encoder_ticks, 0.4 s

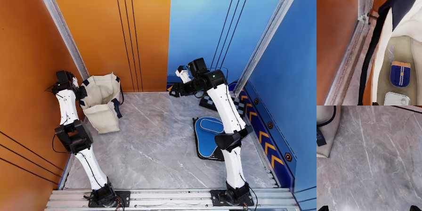R joints 25 128 159 -82 -19 8, 432 -44 323, 41 54 -74, 48 -82 -32, 79. L joints 26 128 134 -58 8 1, 516 526 229, 62 14 -78, 33 -94 9, 6. Camera -136 55 879, 65 0 -76, -1 -100 -1
2338,3507,3856,1111,1837,2139,79,2346,3501,3573,1383,2142,2063,6

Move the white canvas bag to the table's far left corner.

2338,3507,3856,1111,1837,2139,80,2346,3494,3560,1389,2142,2058,46
